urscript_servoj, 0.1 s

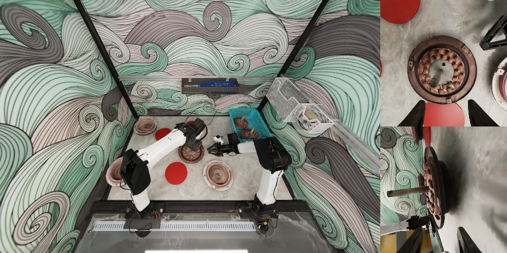R joints 10 118 54 7 -67 35, 345 -81 55, 3 95 -32, -1 -32 -95, 40. L joints -42 105 94 -61 -7 -5, 322 41 171, 31 -12 -94, -58 -81 -8, 56. Camera -55 60 795, 65 0 -76, 0 -100 0
servoj([0.1792, 2.0588, 0.9490, 0.1152, -1.1766, 0.6126]) # right
rq_move(141) # right
servoj([-0.7338, 1.8267, 1.6441, -1.0636, -0.1189, -0.0870]) # left
rq_move(97) # left

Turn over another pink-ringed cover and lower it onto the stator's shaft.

servoj([0.1793, 2.0588, 0.9490, 0.1139, -1.1777, 0.6130]) # right
rq_move(143) # right
servoj([-0.6373, 1.8395, 1.6846, -1.2229, -0.1245, -0.0680]) # left
rq_move(95) # left
